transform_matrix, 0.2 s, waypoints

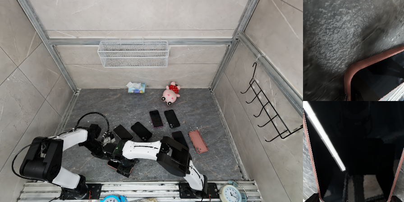R 114 63 24, -4 -2 -100, 92 -39 -3, 72. L 166 192 17, -25 -48 -84, -33 -77 54, 11. Camera -117 -57 888, 64 -1 -77, -1 -100 0
right matrix: 0.390 0.920 -0.041 0.114 0.920 -0.391 -0.023 0.063 -0.037 -0.029 -0.999 0.024; gripper: 0.072
left matrix: 0.913 -0.327 -0.245 0.166 -0.408 -0.774 -0.484 0.192 -0.031 0.542 -0.840 0.017; gripper: 0.011

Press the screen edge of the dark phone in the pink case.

right matrix: 0.389 0.920 -0.056 0.109 0.914 -0.393 -0.102 0.047 -0.116 -0.012 -0.993 -0.002
left matrix: 0.897 -0.362 -0.256 0.163 -0.441 -0.785 -0.435 0.195 -0.044 0.502 -0.864 -0.006; gripper: 0.000
